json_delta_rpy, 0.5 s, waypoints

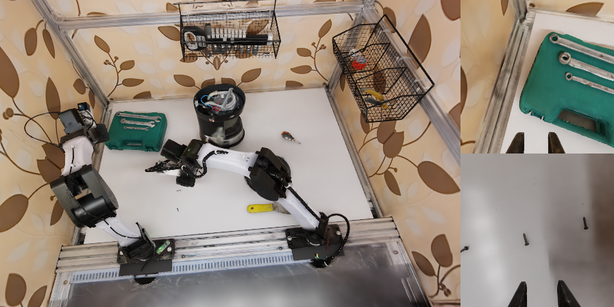R 239 160 69, 7 30 -95, 98 -18 2, 26. L 424 474 173, 69 13 -71, 18 -98 -1, 19. Camera -190 -1 956, 52 -2 -86, -8 -100 -2

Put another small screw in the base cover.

{"right": {"position": {"x": -10.5, "y": 28.1, "z": -31.3}, "rotation": {"roll": -1.9, "pitch": 1.3, "yaw": 4.9}, "grip": 0.28}, "left": {"position": {"x": -0.2, "y": 0.0, "z": 0.0}, "rotation": {"roll": 0.1, "pitch": 0.0, "yaw": -0.1}, "grip": 0.20}}
